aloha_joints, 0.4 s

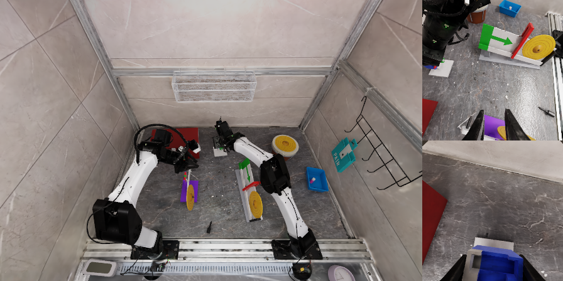R joints 33 141 124 -32 12 12, 551 9 92, 63 17 -75, 27 -96 1, 59. L joints -8 85 76 -59 47 56, 299 135 239, 13 -77 -62, -97 -24 9, 24. Camera -116 60 901, 64 0 -77, 0 -100 0
[-0.137, 1.490, 1.335, -1.037, 0.829, 0.979, 0.25, 0.581, 2.461, 2.159, -0.566, 0.203, 0.217, 0.62]

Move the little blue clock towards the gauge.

[-0.137, 1.490, 1.335, -1.037, 0.829, 0.979, 0.26, 0.584, 2.352, 2.111, -0.627, 0.203, 0.210, 0.19]
